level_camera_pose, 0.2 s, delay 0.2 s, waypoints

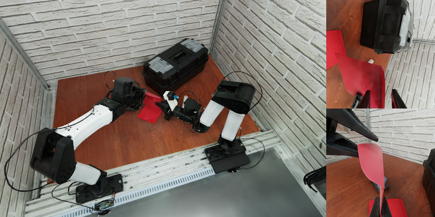R -26 718 568, -87 2 50, 50 0 87, 2. L -94 655 580, 41 52 75, 24 -86 45, 27. Camera 877, 0 80 60, 100 0 0
R494680392413502550550500587002 L476664395541552575524414545027

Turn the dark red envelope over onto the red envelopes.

R494680392413502549549500587000 L475669391538560570527420554028
